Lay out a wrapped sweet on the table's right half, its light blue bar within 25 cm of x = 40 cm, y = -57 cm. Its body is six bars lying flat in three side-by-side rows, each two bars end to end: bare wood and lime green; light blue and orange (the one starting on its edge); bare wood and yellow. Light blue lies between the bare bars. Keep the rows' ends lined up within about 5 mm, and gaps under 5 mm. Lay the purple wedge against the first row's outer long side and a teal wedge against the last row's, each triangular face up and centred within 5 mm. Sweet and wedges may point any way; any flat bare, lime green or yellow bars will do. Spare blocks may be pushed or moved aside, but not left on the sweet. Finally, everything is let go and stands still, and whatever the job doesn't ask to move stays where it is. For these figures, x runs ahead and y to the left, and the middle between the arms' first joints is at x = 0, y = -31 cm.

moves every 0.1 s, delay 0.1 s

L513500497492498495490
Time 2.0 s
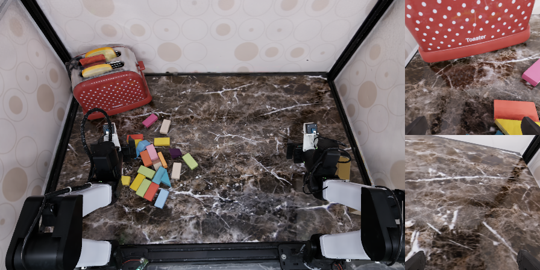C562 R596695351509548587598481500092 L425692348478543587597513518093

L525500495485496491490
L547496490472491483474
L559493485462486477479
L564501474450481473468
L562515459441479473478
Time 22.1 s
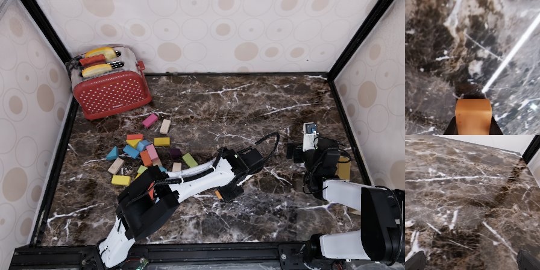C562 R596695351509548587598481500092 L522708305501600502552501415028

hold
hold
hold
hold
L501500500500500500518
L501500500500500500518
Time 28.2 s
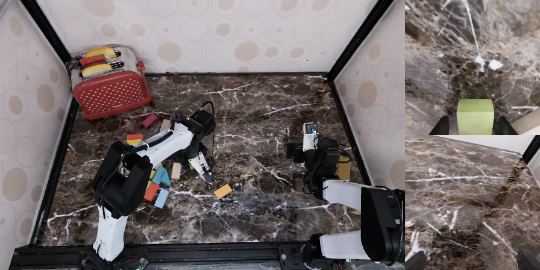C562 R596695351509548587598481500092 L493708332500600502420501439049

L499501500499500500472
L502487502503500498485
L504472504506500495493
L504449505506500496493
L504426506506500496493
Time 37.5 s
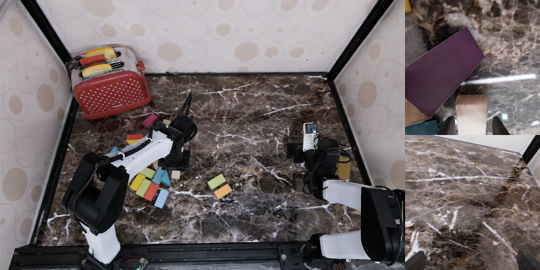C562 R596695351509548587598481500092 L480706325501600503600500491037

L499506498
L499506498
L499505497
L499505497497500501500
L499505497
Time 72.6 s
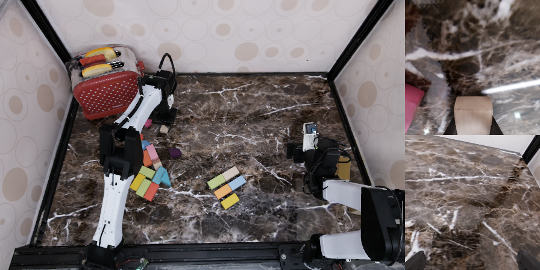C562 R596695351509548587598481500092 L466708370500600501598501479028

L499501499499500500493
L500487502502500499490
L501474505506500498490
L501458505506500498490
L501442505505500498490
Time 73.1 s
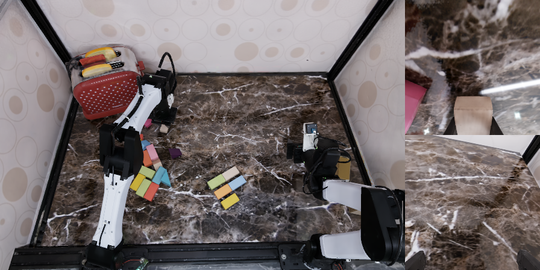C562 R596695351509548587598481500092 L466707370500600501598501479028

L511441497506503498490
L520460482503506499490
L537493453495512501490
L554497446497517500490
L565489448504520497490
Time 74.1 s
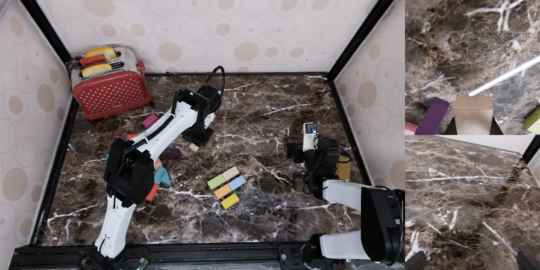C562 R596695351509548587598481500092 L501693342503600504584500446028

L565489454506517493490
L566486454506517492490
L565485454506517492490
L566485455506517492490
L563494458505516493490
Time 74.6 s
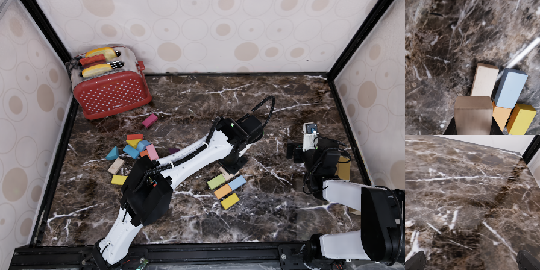C562 R596695351509548587598481500092 L527692320508599507566500425028

L557508459503516496490
L530529471499510503490
L509541484497504507490
L497535495497500506490
L493526503498498504490
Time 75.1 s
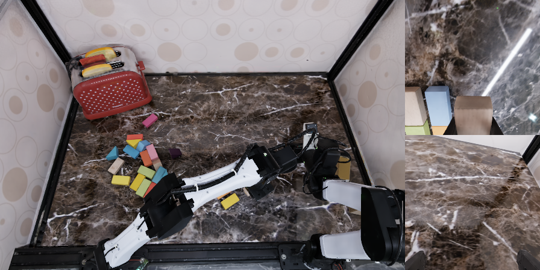C562 R596695351509548587598481500092 L544698304509599505551500414028

L495515504
L498510504
L499508504
L498508504
L498507504
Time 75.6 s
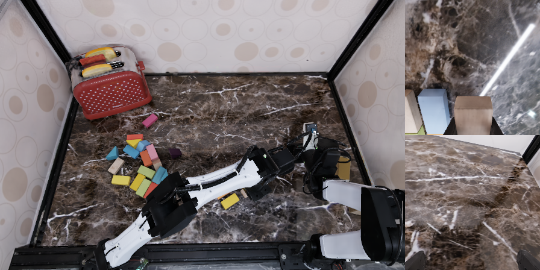C562 R596695351509548587598481500092 L543701304507600504552500414028

L498507504
L498505503
L500503502
L500502501
hold
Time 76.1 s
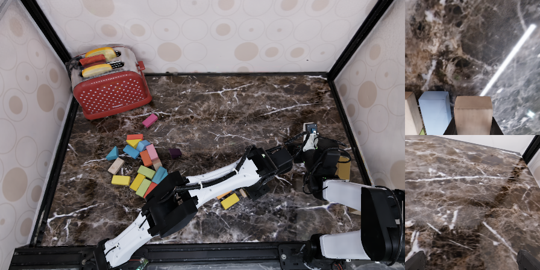C562 R596695351509548587598481500092 L543702305507600504552500415028

hold
hold
hold
L496507498499501502490
L492512497498501504490
L490515496498500505490
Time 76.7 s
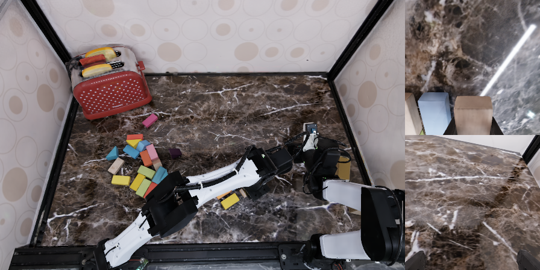C562 R596695351509548587598481500092 L542703305506600504552500415028

L491514497498500505490
L493510498499501503490
L495506498499501502490
L497503499
hold
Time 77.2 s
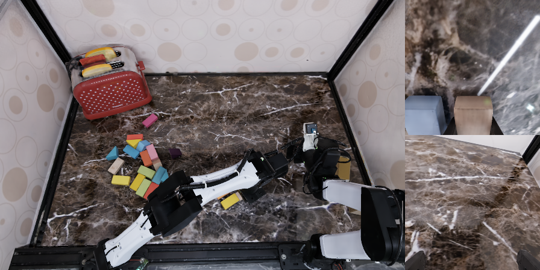C562 R596695351509548587598481500092 L539709303501600501553500415028

hold
hold
hold
hold
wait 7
L500498501500500500514
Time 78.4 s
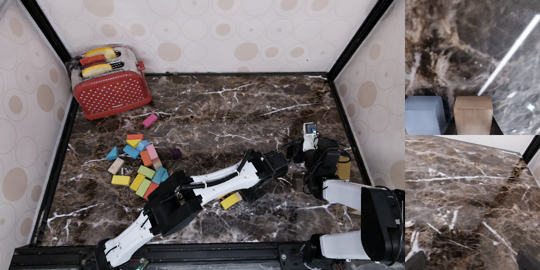C562 R596695351509548587598481500092 L539709303501600501552500415028

L500498500500499500509
L503484502502500497505
L506471502503500494500
L506453502503500494500
L506437502503500494500
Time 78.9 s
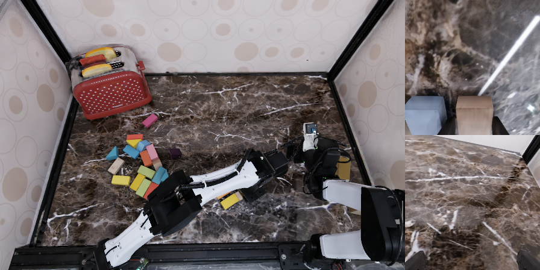C562 R596695351509548587598481500092 L540708304502600501552500415036

L492438508503500495500
L475449513503500497500
L446469523502501500500
L431482532503502501500
L425488539505504500504
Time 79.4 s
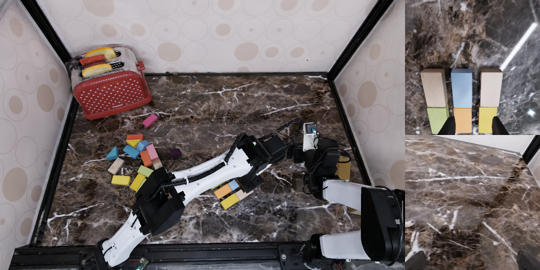C562 R596695351509548587598481500092 L532693310505600503553500415036

L431487543507506498500
L437486544509507496505
L438486544509508496500
L436487543509509496500
L435488543509509497500
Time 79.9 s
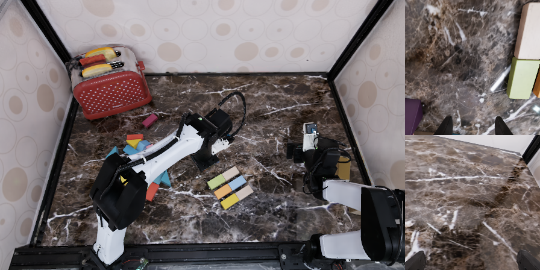C562 R596695351509548587598481500092 L500693327503600505553503415042

L439493539508510498500
L445498536507510499500
L466503522504509500500
L485506510501508500500
L499505501500507500500
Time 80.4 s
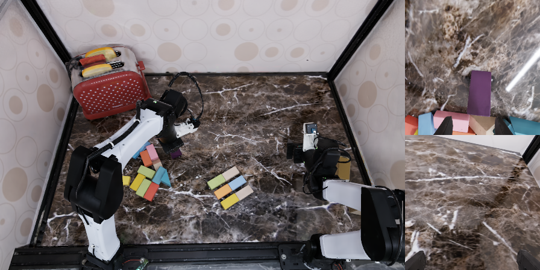C562 R596695351509548587598481500092 L475694342503599510551507414042

L505505496499505500500
L505503496499503500500
L505502497
L505502497
L505501497
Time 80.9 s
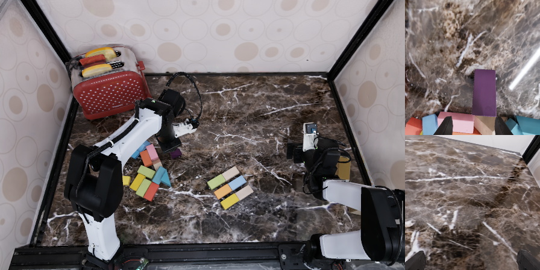C562 R596695351509548587598481500092 L474695342503600509547507412042

L504500497
L503500498
hold
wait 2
L501510497498501500500
L502519495495502501500
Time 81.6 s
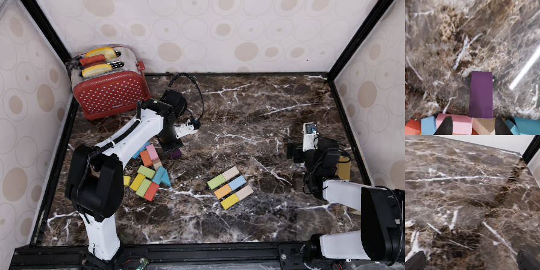C562 R596695351509548587598481500092 L475695342503600509546507411042

L501524494494502502500
L500526494493501503500
L499520495494501503500
L499515496496500502500
L499508498
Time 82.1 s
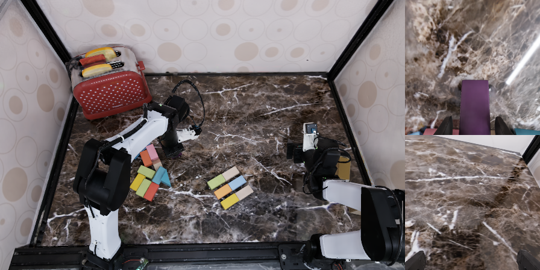C562 R596695351509548587598481500092 L475703340500600502545502411042

L500504499
L499502499
L499502498
L499502498
L499502498
L499502498
L499502498
L499502498
L499502499
hold
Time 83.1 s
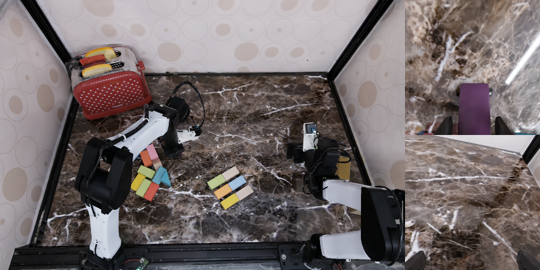C562 R596695351509548587598481500092 L475704340500600502545501410042

hold
hold
hold
hold
L500499500500500500479
L500499500500500500479
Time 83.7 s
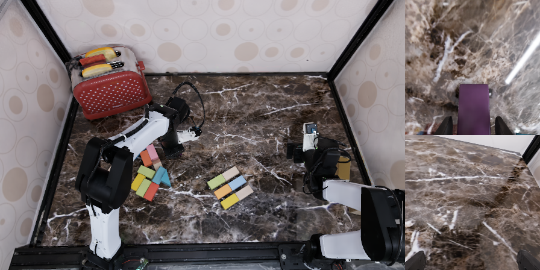C562 R596695351509548587598481500092 L475704340500600501545501410037

L501485503504500498488
L503472505508500496493
L503455506507500496493
L503438507507500497493
L509441502515502500490
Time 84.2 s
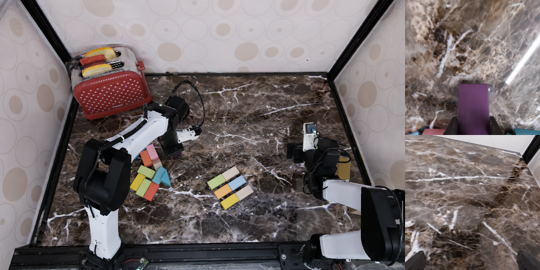C562 R596695351509548587598481500092 L475701340501600503545502410028

L513452495523503503490
L520470482537504509490
L527482482550504512490
L530487491561503512490
L533483503569502510490
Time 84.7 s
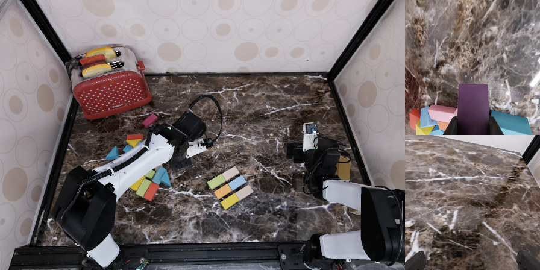C562 R596695351509548587598481500092 L484694325490592537526538411028

L529484515565499506490
L525485517558497503490
L515493521541494500490
L506506519526493501490
L502506516516493499490
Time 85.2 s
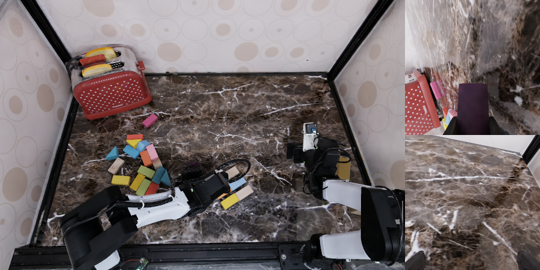C562 R596695351509548587598481500092 L492702323485562577508578438028

L500503513511495498490
L500500508507496498490
L499500505505497498490
L498499503503498499490
L498499503502498499490
